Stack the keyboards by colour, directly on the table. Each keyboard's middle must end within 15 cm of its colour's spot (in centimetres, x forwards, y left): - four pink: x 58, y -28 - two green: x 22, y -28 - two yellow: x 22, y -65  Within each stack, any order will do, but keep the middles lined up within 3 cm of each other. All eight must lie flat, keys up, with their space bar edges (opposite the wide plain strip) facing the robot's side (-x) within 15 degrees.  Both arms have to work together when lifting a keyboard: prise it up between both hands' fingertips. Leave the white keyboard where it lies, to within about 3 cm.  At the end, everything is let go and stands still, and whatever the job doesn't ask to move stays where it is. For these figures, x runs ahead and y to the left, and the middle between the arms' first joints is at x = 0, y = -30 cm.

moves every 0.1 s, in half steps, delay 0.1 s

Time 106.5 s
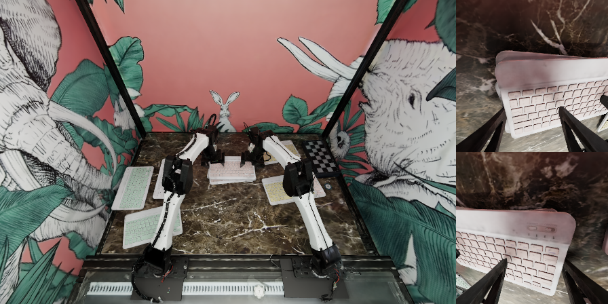C550 R530715403472596500596528499080 L488714403522598501597478503078

R495472504504496509500 L488496490
R495472504504496509500 L488496490
R496476502503498507500 L488496490
R497480505503498507500 L489496491
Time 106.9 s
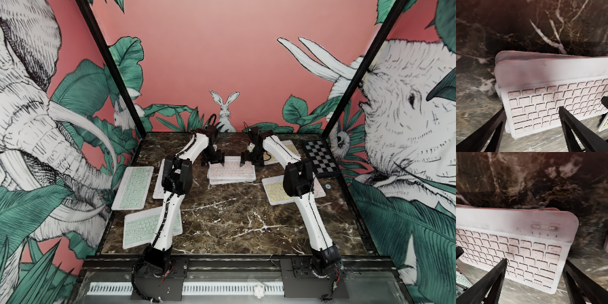C550 R530714403470595500595530500080 L488714403522597501597478502078

R498484503 L489496491
R498490503 L491496492
R499492502 L493496493
R499496502 L495496497
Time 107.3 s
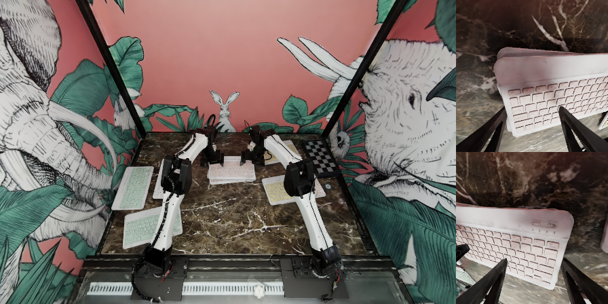C550 R530712403468595501595532501080 L486714402522597500597478502078

R499496502 L501494503
L505494510
L509492513506502499500
L509494513506502499500
